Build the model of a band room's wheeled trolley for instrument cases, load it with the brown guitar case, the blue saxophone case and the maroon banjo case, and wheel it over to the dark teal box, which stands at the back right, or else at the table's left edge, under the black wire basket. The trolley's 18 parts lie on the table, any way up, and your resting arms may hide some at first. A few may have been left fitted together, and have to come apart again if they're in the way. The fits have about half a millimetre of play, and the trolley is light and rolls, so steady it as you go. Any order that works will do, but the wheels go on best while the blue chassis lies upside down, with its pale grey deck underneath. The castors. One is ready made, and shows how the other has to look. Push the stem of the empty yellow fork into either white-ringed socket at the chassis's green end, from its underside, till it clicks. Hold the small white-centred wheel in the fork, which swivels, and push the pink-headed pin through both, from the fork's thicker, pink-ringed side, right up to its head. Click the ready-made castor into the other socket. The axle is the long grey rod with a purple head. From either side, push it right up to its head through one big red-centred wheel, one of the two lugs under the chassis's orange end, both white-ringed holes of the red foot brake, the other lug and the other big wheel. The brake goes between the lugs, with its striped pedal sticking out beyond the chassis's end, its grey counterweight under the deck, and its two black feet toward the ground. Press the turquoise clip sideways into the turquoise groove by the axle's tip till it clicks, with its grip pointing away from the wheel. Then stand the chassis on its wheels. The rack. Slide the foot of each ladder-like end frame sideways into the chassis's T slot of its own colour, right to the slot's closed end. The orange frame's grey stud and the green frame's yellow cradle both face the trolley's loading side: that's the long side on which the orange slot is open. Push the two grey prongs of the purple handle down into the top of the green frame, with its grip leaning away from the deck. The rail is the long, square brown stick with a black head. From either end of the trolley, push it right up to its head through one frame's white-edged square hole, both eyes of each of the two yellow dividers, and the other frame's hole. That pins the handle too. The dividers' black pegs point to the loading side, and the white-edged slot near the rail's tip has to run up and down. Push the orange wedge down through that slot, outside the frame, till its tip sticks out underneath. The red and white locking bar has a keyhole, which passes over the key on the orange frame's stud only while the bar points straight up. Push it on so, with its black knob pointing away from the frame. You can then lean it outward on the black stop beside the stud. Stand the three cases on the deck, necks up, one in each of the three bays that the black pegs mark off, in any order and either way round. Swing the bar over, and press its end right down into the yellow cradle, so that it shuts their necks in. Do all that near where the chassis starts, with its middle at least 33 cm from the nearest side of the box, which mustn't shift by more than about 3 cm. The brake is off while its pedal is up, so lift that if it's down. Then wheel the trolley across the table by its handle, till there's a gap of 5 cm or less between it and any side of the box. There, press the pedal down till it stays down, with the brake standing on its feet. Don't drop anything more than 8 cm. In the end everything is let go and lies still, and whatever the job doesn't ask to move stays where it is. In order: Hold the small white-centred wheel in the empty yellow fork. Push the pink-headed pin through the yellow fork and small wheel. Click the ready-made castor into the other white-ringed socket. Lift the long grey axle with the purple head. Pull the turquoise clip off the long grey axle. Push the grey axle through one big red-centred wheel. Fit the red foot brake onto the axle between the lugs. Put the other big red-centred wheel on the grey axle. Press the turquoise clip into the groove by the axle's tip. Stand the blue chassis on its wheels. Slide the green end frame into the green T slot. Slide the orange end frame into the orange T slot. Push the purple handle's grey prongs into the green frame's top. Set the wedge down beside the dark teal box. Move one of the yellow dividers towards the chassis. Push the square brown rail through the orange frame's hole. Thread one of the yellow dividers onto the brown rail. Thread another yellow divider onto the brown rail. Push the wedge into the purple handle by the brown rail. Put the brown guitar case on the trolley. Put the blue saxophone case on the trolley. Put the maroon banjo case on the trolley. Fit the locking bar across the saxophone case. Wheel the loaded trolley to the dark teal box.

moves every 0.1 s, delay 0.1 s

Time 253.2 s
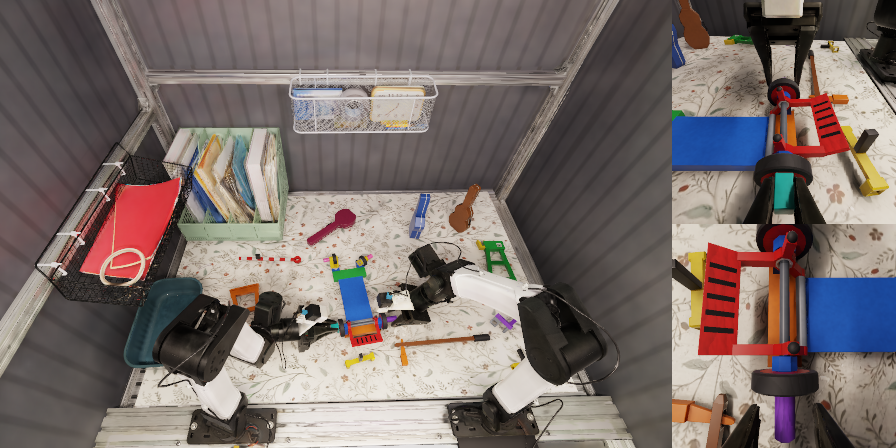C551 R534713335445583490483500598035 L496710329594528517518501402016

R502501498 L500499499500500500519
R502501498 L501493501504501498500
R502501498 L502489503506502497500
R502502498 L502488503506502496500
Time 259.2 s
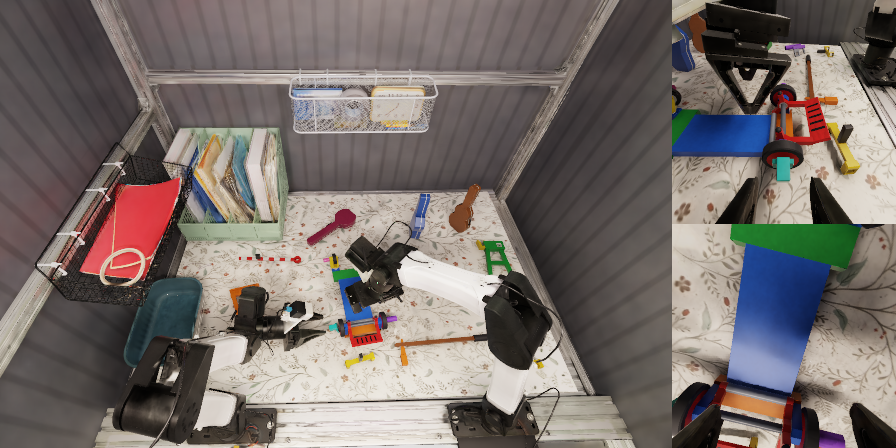C551 R518708346490598515593504536088 L488703327595528517517500402035

R488505513509519499500
R490503512508514499500
R492502509508511499500
R492503508507508499500
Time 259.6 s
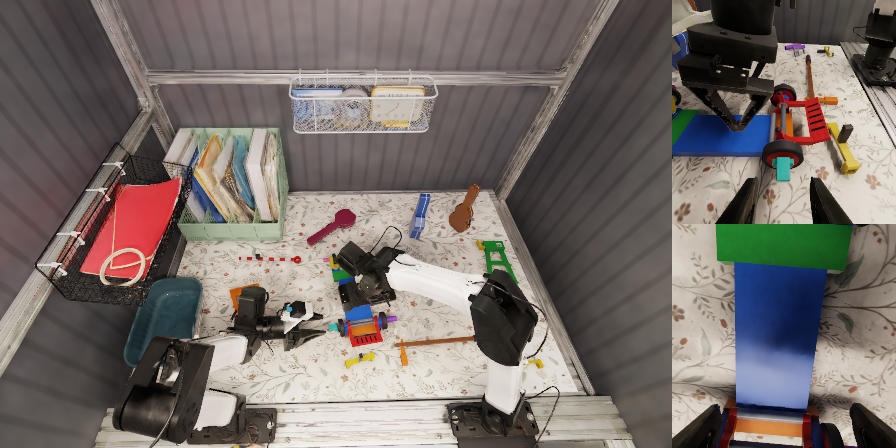C551 R515710347493598519597502523088 L488703327595528517517500402035

R492504506507507499500
R491504506506506499500
R493502507506505499500
R495500508506504499500
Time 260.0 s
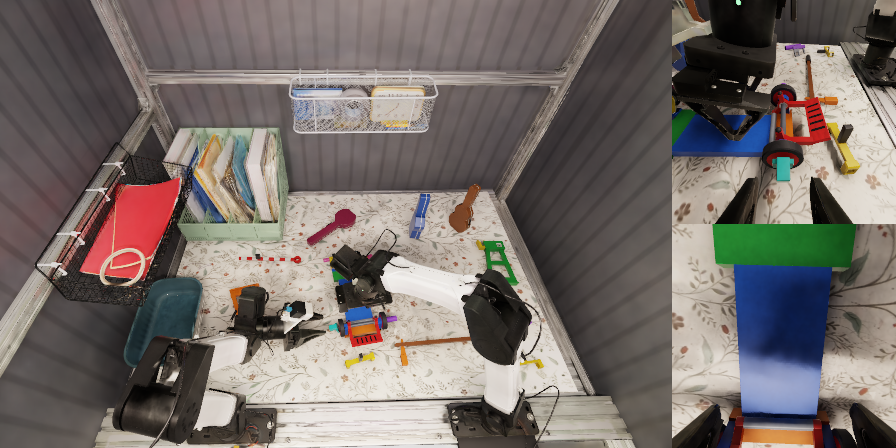C551 R513712347494598520598502520088 L488703327595528517517500402035

R497499508506504499500
R498498507506503499500
R498498506506503499500
R498498506506502499500
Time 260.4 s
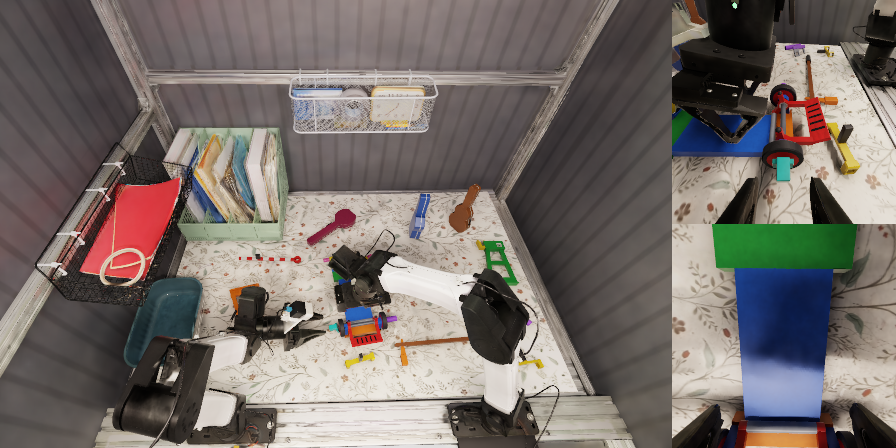C551 R513712347495598521598501518088 L488703327595528517517500402035

R498499505505502500500
R499499504503501500500
R500500503
hold
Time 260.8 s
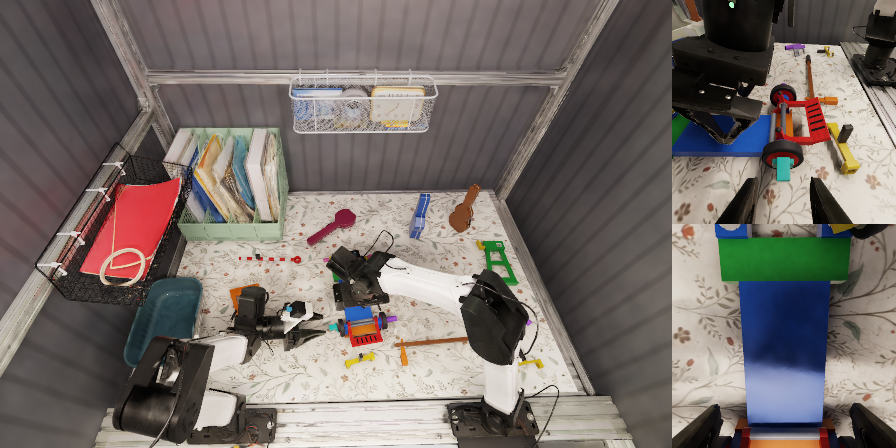C551 R512711349495597525599500517088 L488703327595528517517500402035

hold
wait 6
R498504501
R497506502500500501500
R496506503
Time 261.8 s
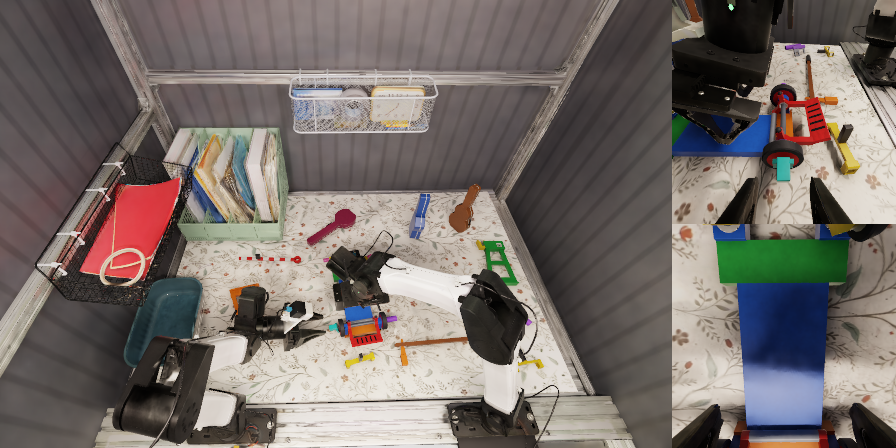C551 R512712349496597525599500517088 L488703327595528517517500402035

R497506503
R499507501
R501509501
R503512499499500499500
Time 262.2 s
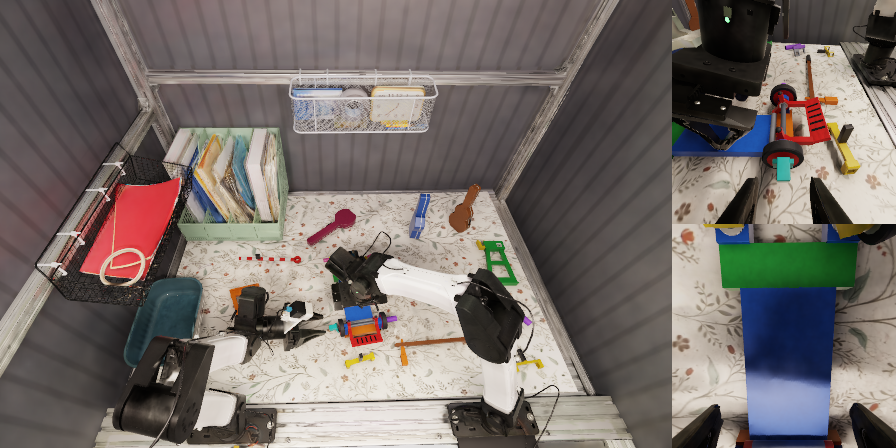C551 R511714350495596526599501516088 L488703327595528517517500402035

R503512499
R503509498
R503506499
R503504499
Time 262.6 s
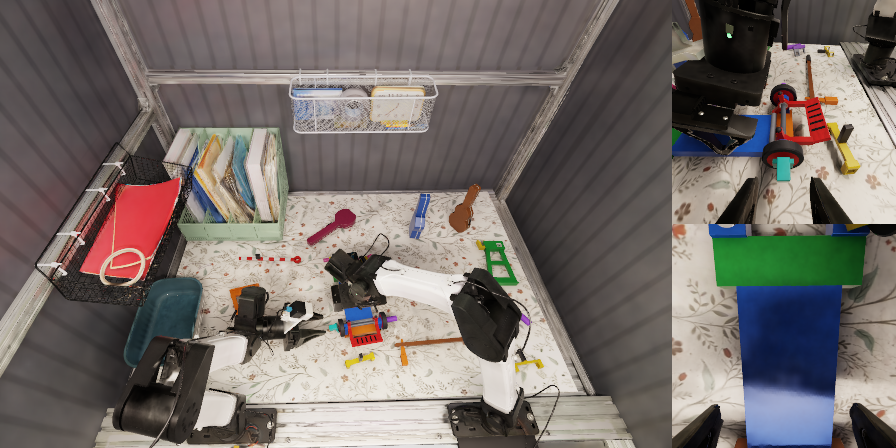C551 R511716350495597526599500516088 L488703327595528517517500402035

R503503499
R504503498
R503503498
R502502499
hold
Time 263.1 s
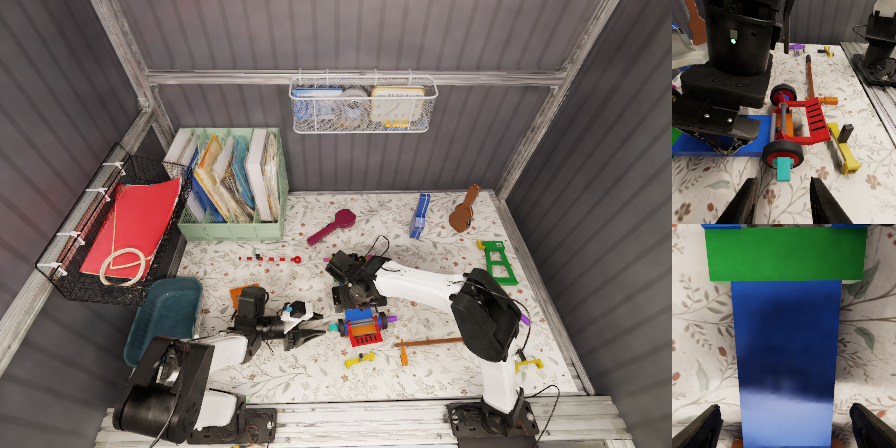C551 R511717349496597525599500516088 L488703327595528517517500402035

hold
R499501501
R498502502500500502500
R498505503
R499509503
R499510504
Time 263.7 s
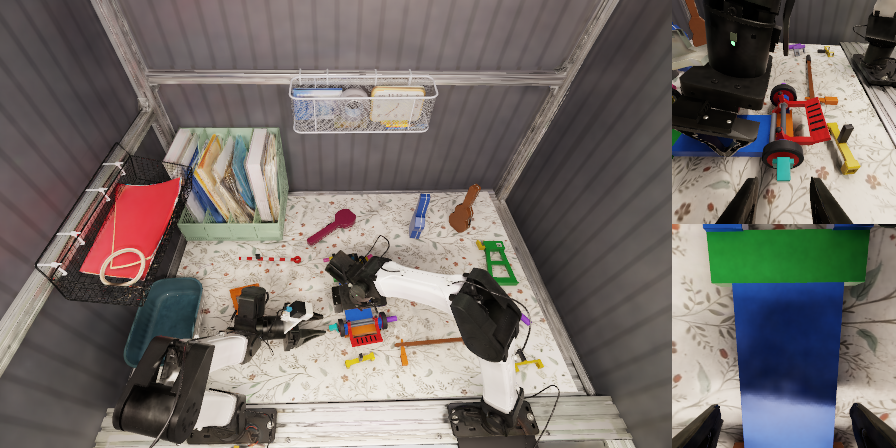C551 R511717350495596526599501516088 L488703327595528517517500402035

R499511504
R498510503
R499510501
R499510501
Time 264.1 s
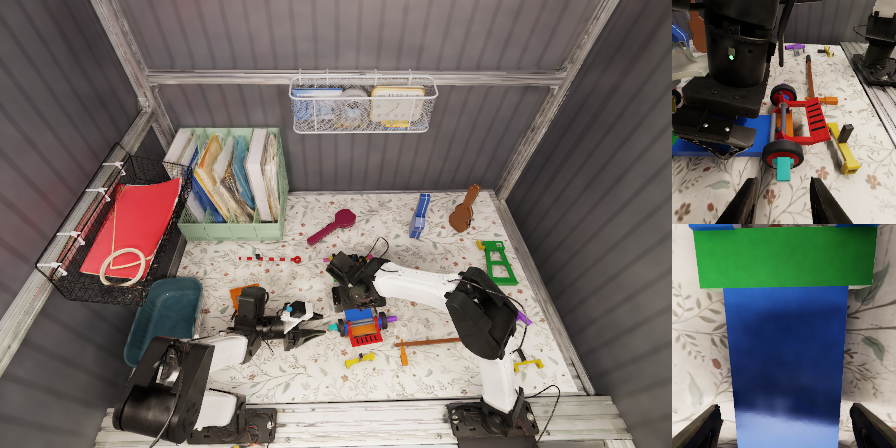C551 R511720351495596526599501516088 L488703327595528517517500402035

R500510500499499500500
R500507501
R500504501
R500502501
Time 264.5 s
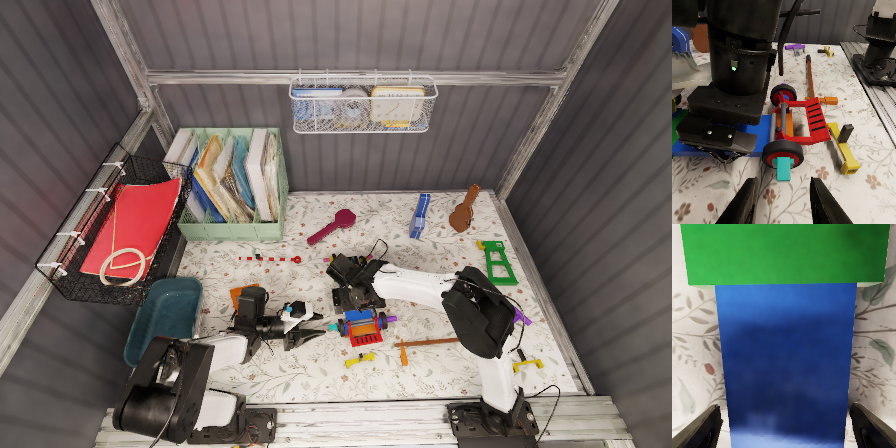C551 R511722351495596526599501516088 L488703327595528517517500402035

hold
hold
hold
hold
hold
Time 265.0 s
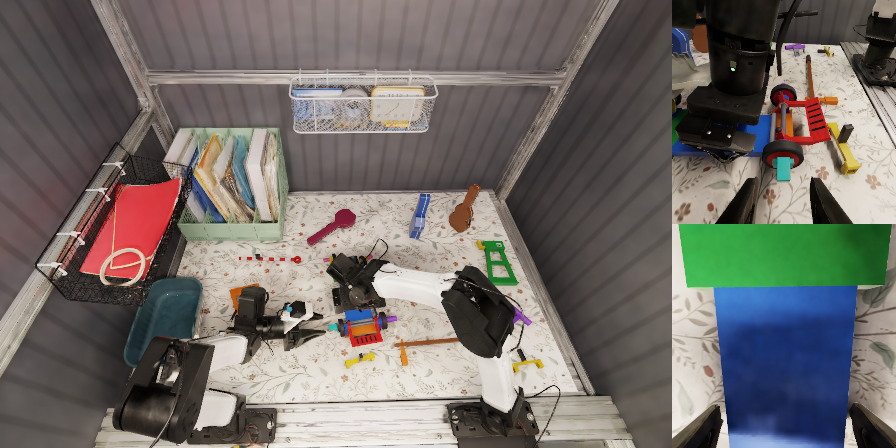C551 R511723351495597525599501516088 L488703327595528517517500402035

hold
hold
hold
R500500500500500500460
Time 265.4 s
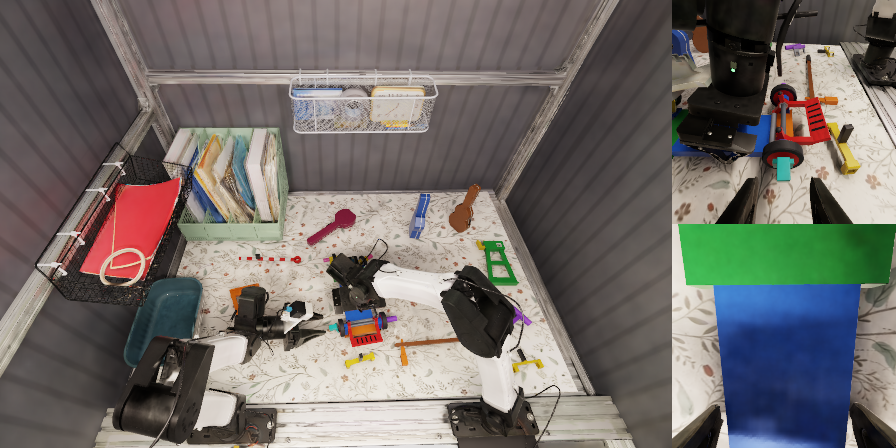C551 R511723351495597525599501517088 L488703327595528517517500402035

R500500500500500500460
R500500500500500500460
R500500500500500500460
R500500500500500500460
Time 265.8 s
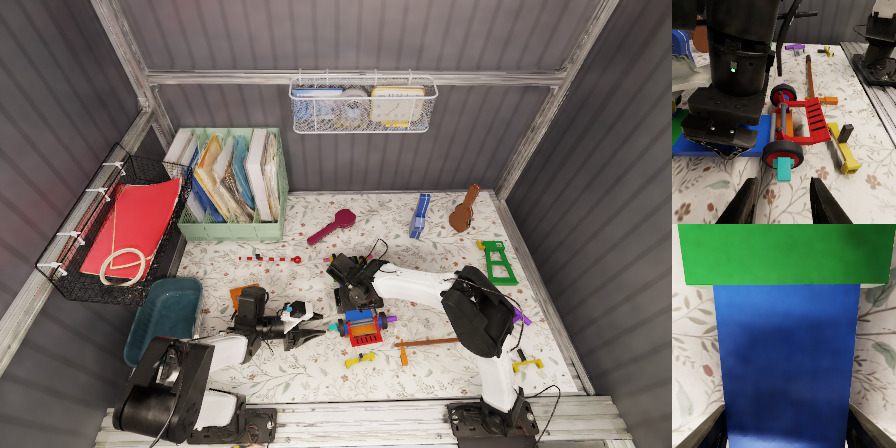C551 R511723351495597525599501517076 L488703327595528517517500402035

hold
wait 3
L500496504493496499540
L500492508486492497540
L501483511483489495535
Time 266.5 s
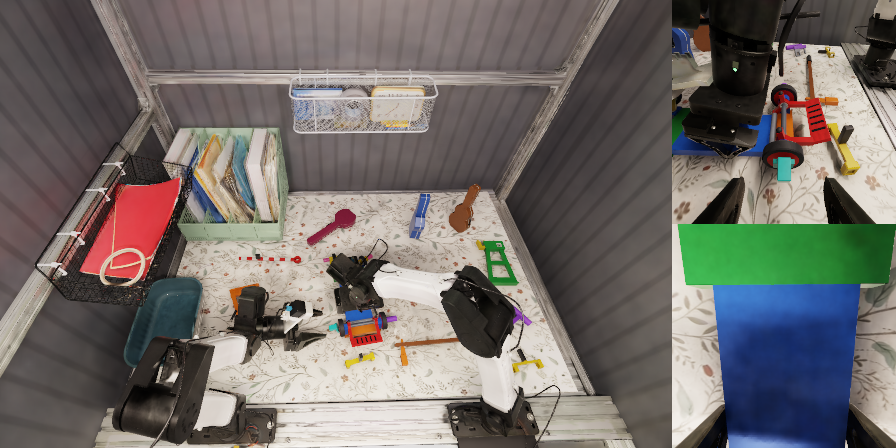C551 R511723351495597525599501517076 L488702327594528518520495402074

L501476513482487493515
R500492498499500500490 L502470513483487491508
R501484496498500500490 L503467513483487490500
R497471496499500505490 L502466512483488489500
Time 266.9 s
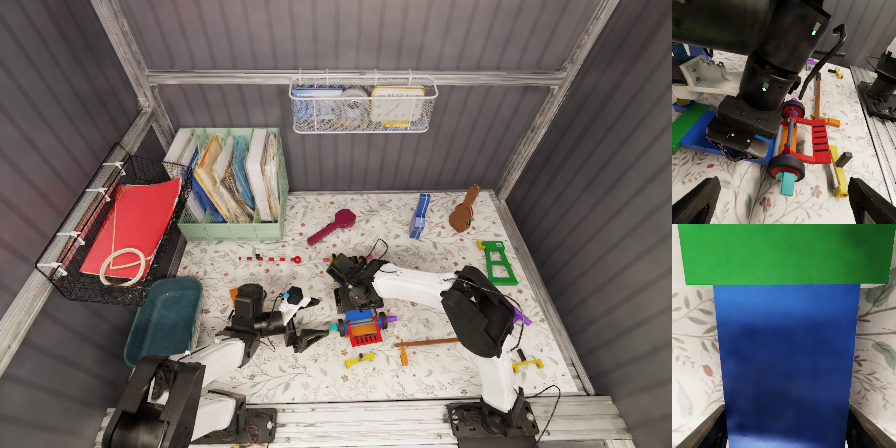C551 R511723351495597525599501517076 L488694330593525525531478407088

R493457496500500511490 L502465512483488488500
R491445495501500519490 L501465510484489487500
R489434494504501525490 L501464508484489486500
R488429495507502530490 L501463507484490485500
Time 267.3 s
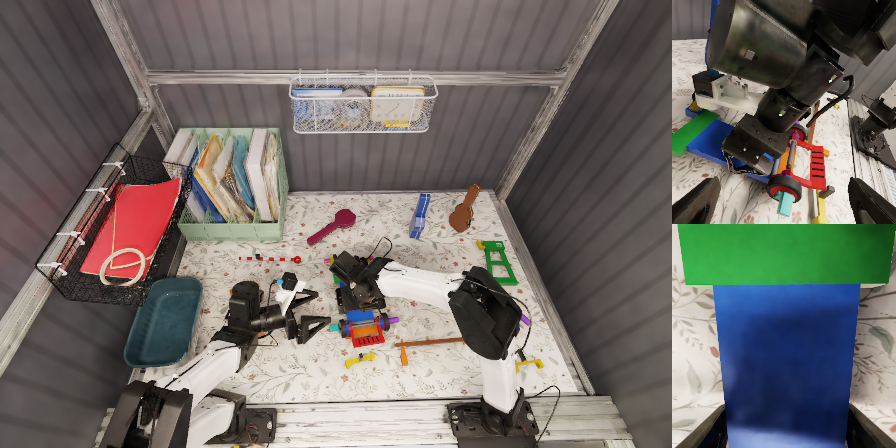C551 R512719348490597520598507517076 L488686332593519531537462415088

R484429497508502533490 L501461506485491484500
R479431497508501535490 L500460505486492483500
R475432498508501535490 L500460504486492483500
R470430497508500536490 L499458502486493483500
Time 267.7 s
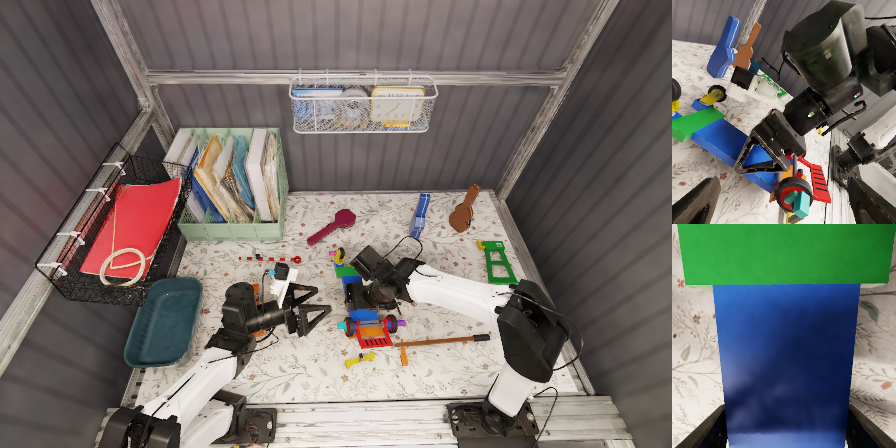C551 R513705343467592522594531515076 L488674333592510538536442427088

R467425498509499537490 L499458500487494482500
R466420496509498538490 L497458499487495482500
R471431501509498531490 L498471500491497486500
R472428499509497532490 L498470499491497486500
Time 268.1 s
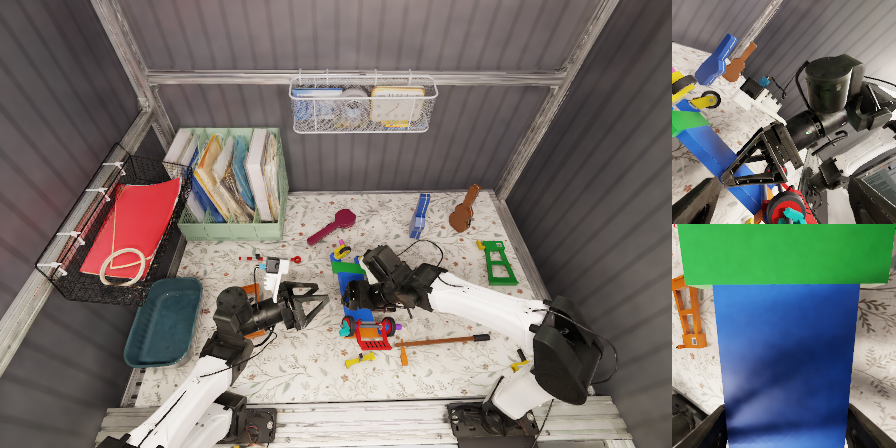C551 R508694339446581522584551516076 L488664331591500541528428437088

R474425496509496533490 L498467497491498485500
R476417490509494536490 L497461494490498483500
R478423494510495532490 L497467496494498487500
R478417493511494534490 L496468496493498486500
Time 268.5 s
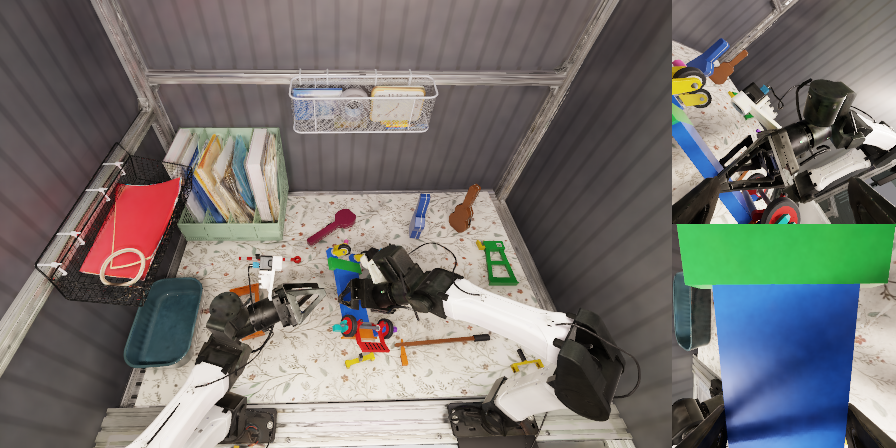C551 R506686336434572520575564517076 L488657330591494542520419445088

R481430497511495527490 L497478499495499490500
R483425491511494530490 L496474496494499487500
R483416487513492533490 L496468492493500485500
R484421489513493531490 L496472493496500488500
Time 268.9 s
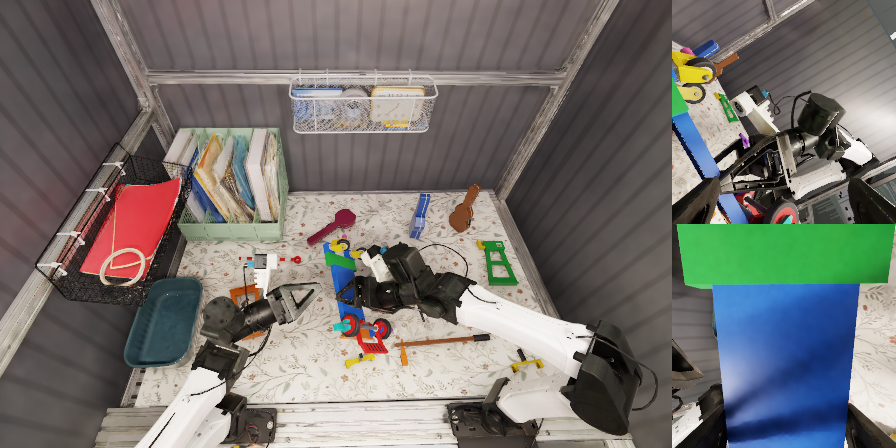C551 R504678333424562519564574520076 L487652328589488543511413452088

R485428494512494526490 L497479496499499492500
R484423491513493529490 L496477497497500490500
R482418484514491532490 L496473493497500489500
R484422485514492530490 L496474492499500490500
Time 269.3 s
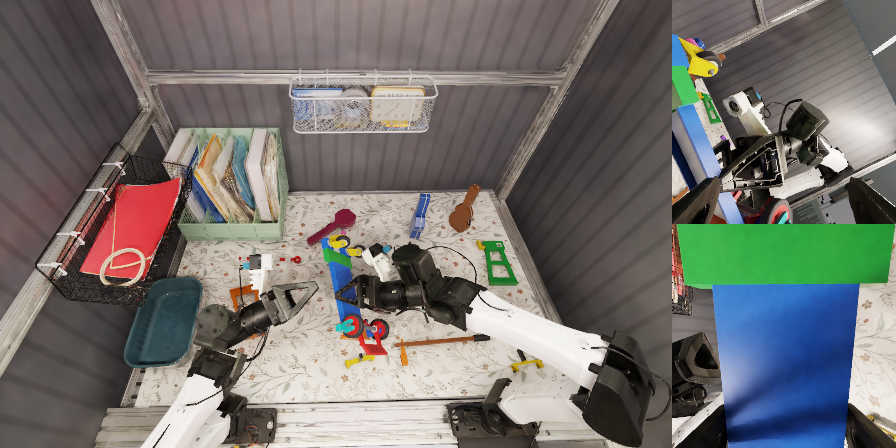C551 R502671330415549517552582523076 L486646326588481543501409458088

R487426490514493526490 L497479494502500493500
R485421486515491528490 L496477493502500493500
R488429488514493525490 L497482496502499494500
R487425483514491527490 L498485497502499496500
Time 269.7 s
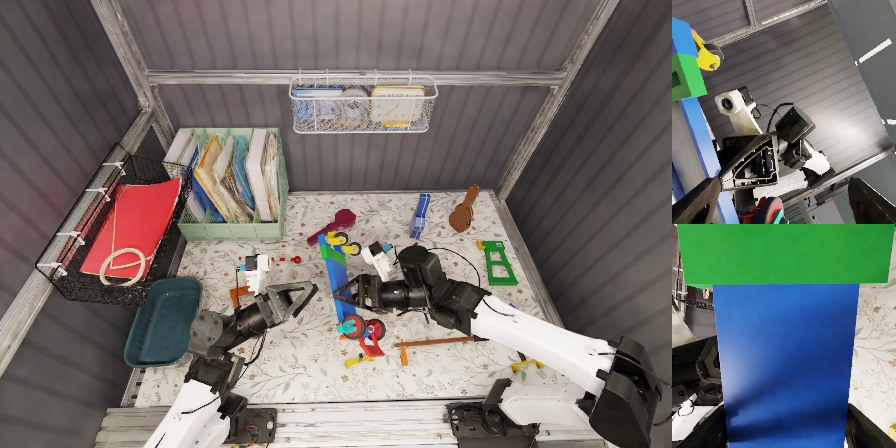C551 R499665328409540514542587527076 L485641323588476542495409459088

R488425480514491528490 L498489500502499497500
R490429483514492525490 L498490501503498498500
R492429483514492525490 L498492502503498498500
R493429484514493525490 L499492502503498499500
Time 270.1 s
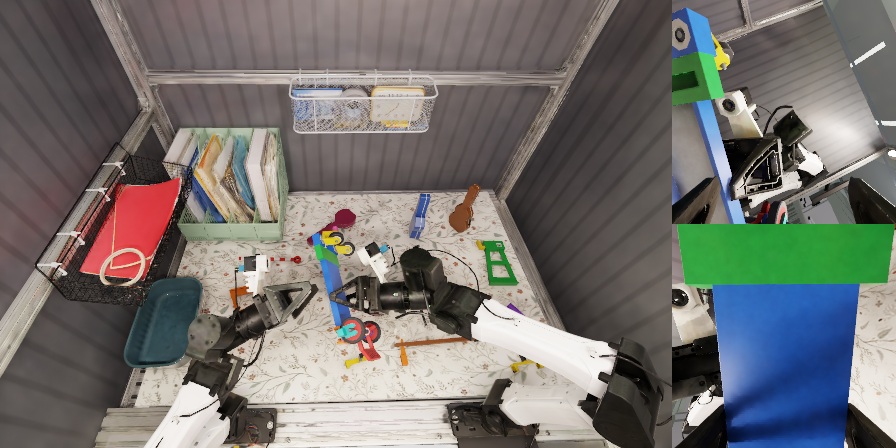C551 R497661324406532510534589530076 L485640322587474542493409458088

R495432486514494524490 L499493501503499499500
R496434484513493523490 L499495501
R497435484513493522490 L500497500
R497436483513493522490
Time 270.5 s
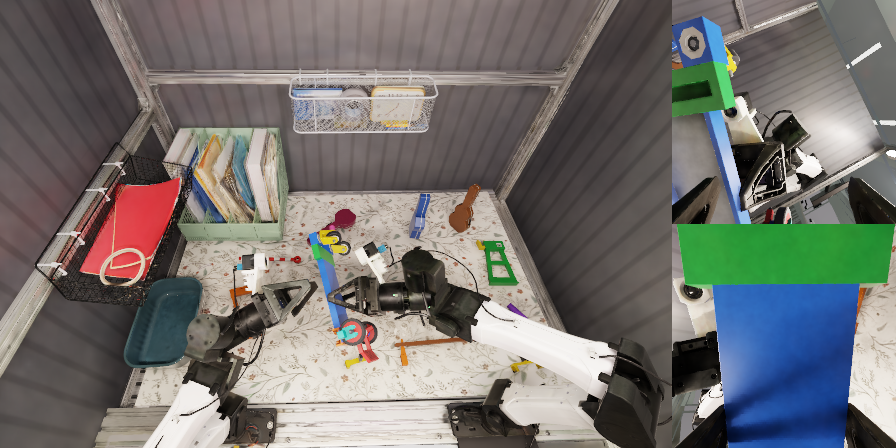C551 R495658323404527508528591531076 L485638322587472542493410456088

R497437482513493521490
R498437481513494521490
R499437482513494521490
R500438484513495521490
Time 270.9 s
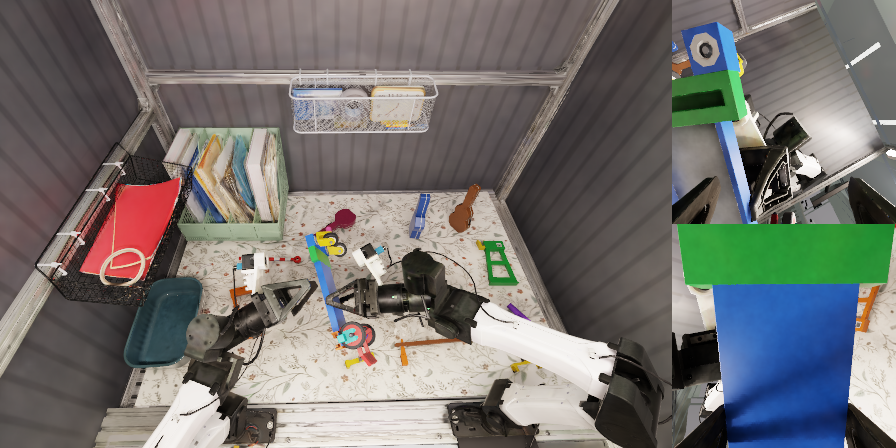C551 R494656320403524505524591533076 L485638322586472542492411456088

R501440488513496520490
R502442490512497519490
R502443490512497518490
R502443490512497518490
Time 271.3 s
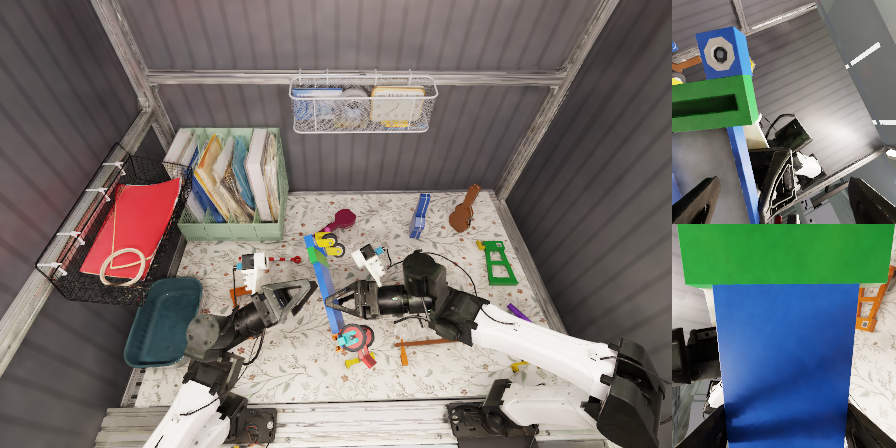C551 R494655319403522504522592533076 L485638322586472542492411456088

R502443490512497518490
R502446492512497517490
R500456495510498515490
R498469500508499511490
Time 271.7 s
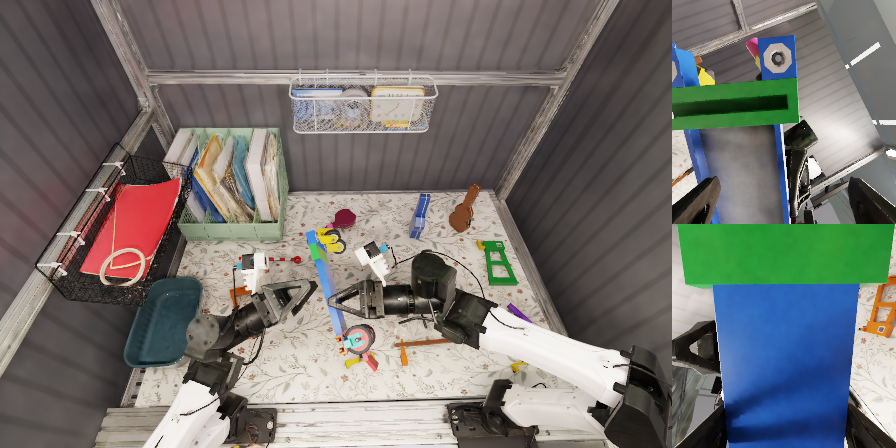C551 R495646316401513502513591539076 L485638322586472542492411456088

R497479502505500507490
R498485503504501505490
R498490503502501503490
R499496503
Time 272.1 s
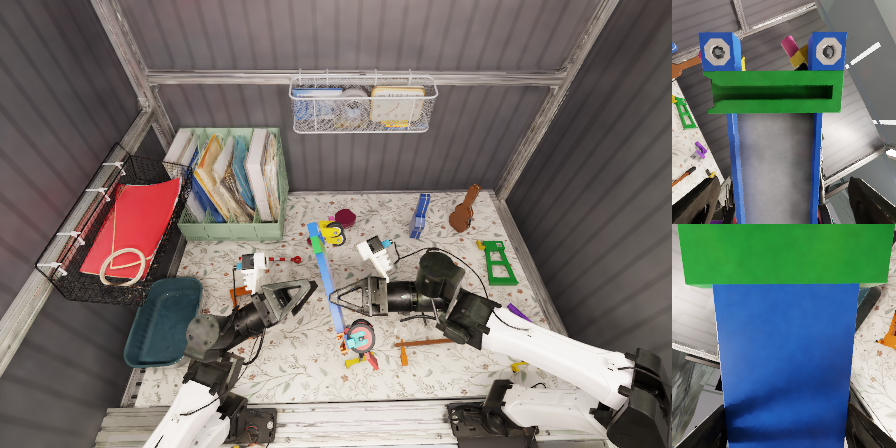C551 R494641316400506502506590544076 L485638322586472542493411456088

R499501503
R499504503
R499505502
R499505502
R499505502
R499504502
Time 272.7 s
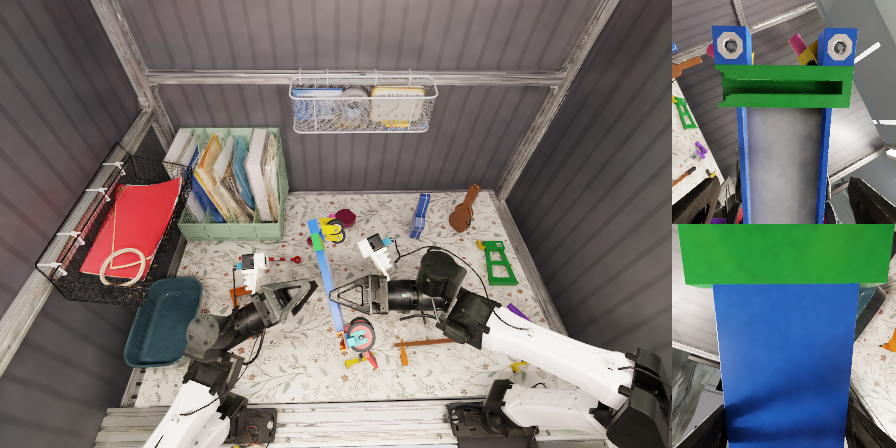C551 R494640317400505502506590544076 L485638322586472542493411456088

R500503501
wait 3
L502499504500499500500
L504498508500498500500
L508496511
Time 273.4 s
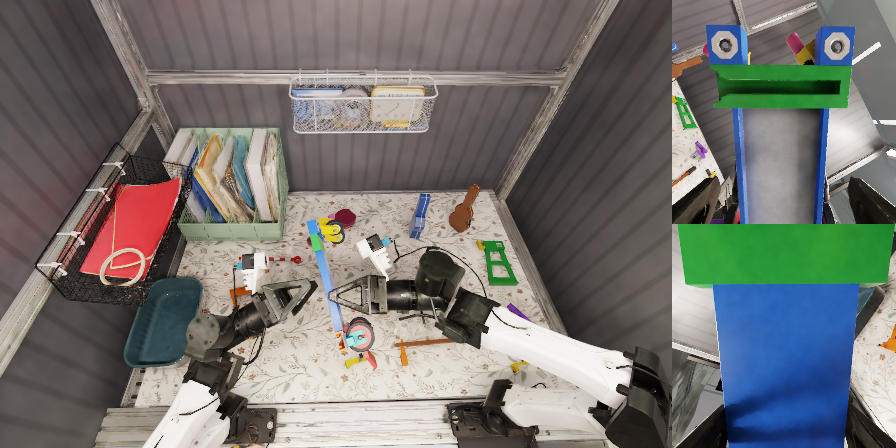C551 R494641317400506502506590544076 L485638323587472542493411456088

L511495513
L512493511
L511492509
L505492506502497499500
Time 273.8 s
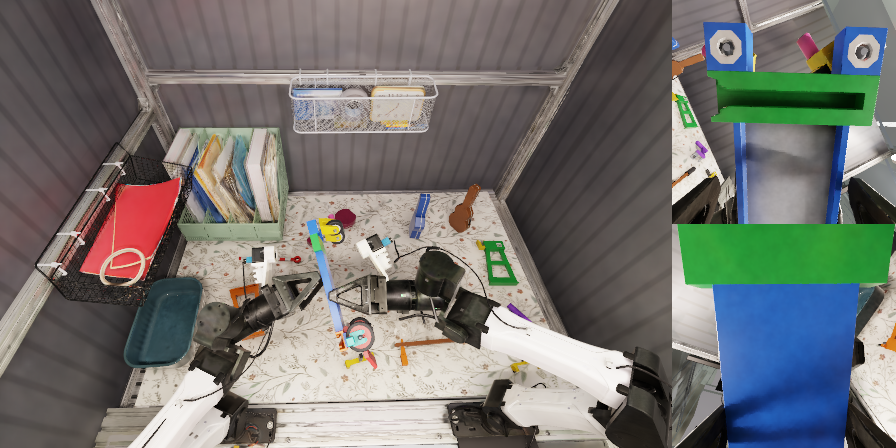C551 R494641317400506502506590543076 L489638326587475542494409458088

L504492505503497499500
L504492505503498499500
L506494505
L506493504
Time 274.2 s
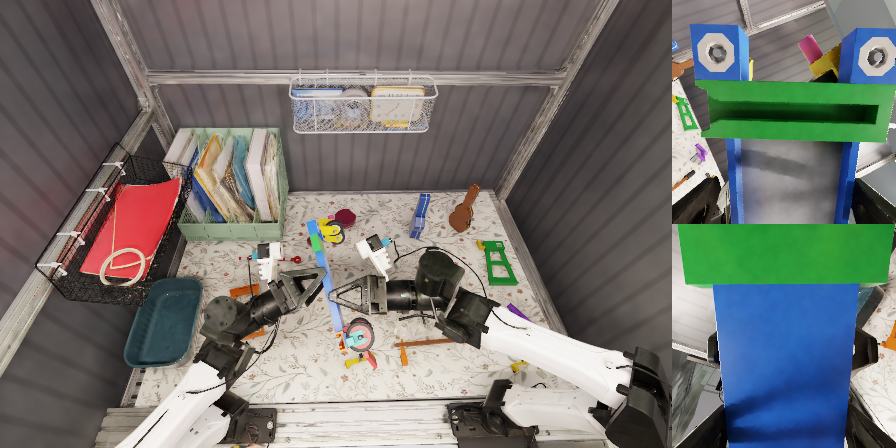C551 R494641317400506502506590543076 L492637328587475542495409458088

L506493502502500498500
L507494502
L505493501
L502493500
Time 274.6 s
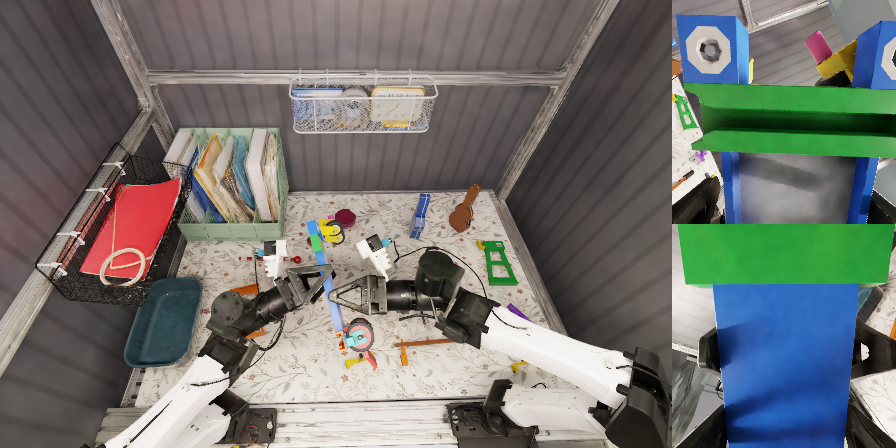C551 R494641317400507502507590543076 L495637329588476542494409460088

L500494500
L499494500
L499495500
L499495500
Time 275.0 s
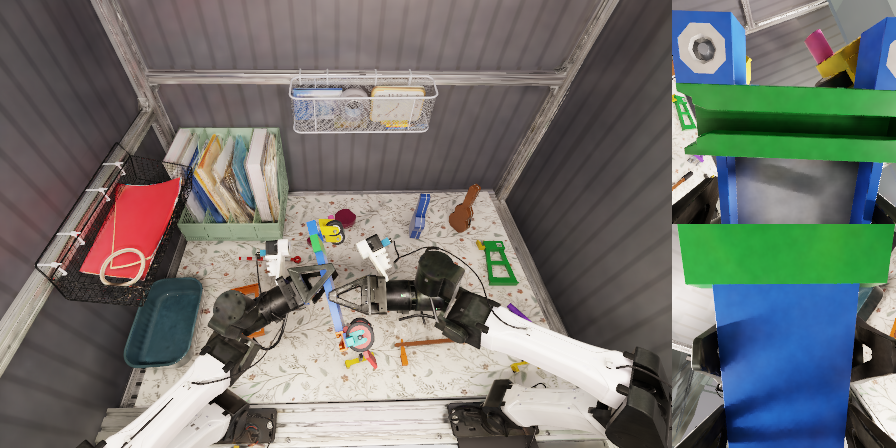C551 R494641317400507502507590543076 L495637329587476542494409459088

L499495499
L499497500
hold
hold
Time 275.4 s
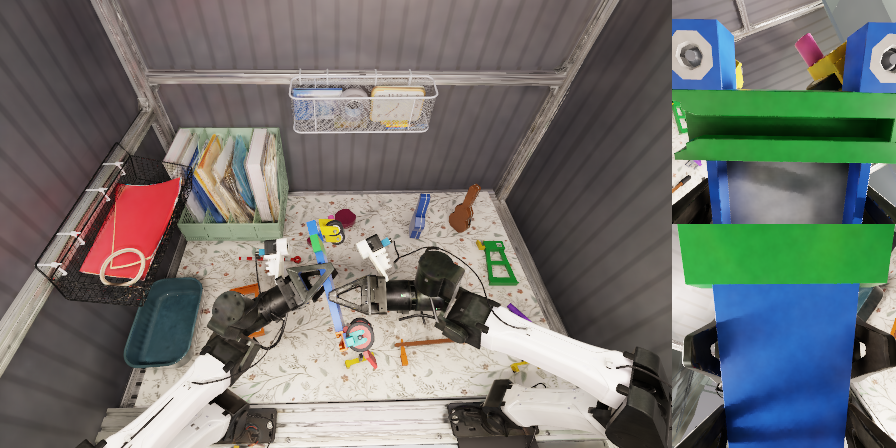C551 R494641317400507502507590543076 L495635329587474542493410457088

hold
hold
hold
L500501500499501501460
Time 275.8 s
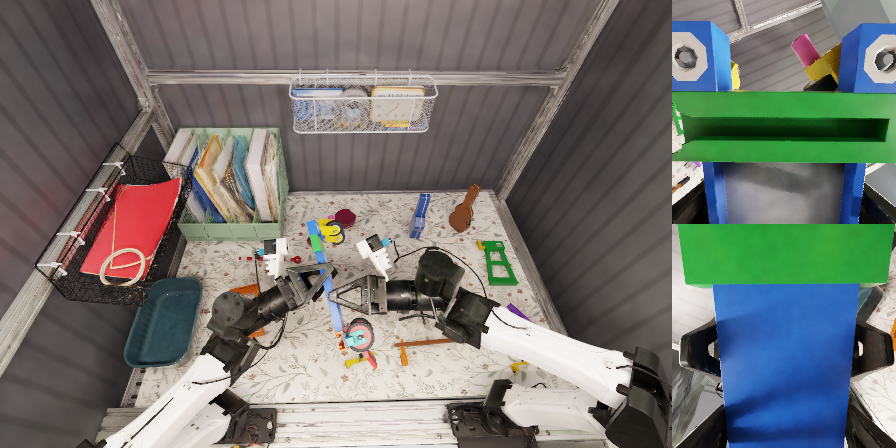C551 R494641317400507502507590543076 L495635329587473542493410457088

L500501500499501501460
L501501499499501500460
L501501499499501500460
L501501500499501500460
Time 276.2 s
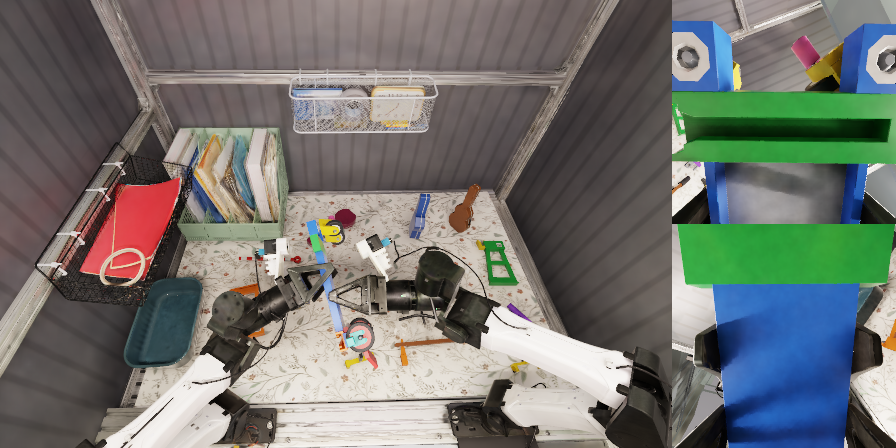C551 R494641317400506502507590543076 L495635329587474542493410457076

hold
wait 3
R500500500500500500514
R500500500500500500514
R500500500500500500513
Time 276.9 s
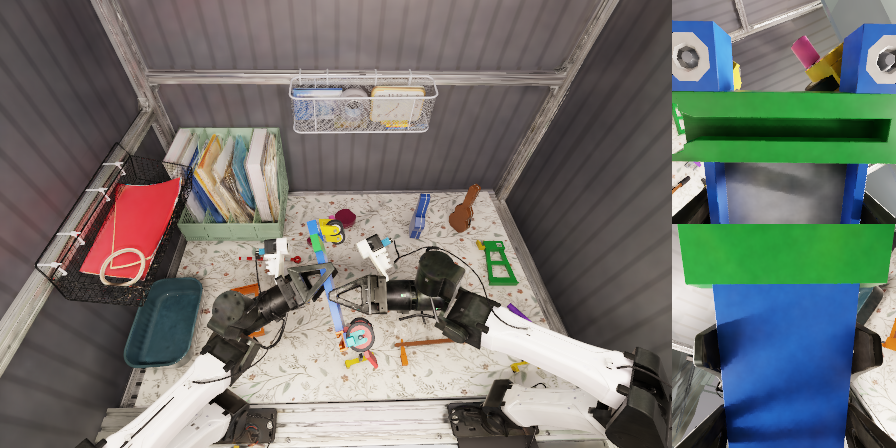C551 R494641317400506502506590543082 L495635329587474542494410458076

R499504500 L499498499
R499503500 L499498499
R499503500 L499498499
R509505498499498498500 L499498499
R516506496498497497500 L499498499
R517506494498497497500 L499498499
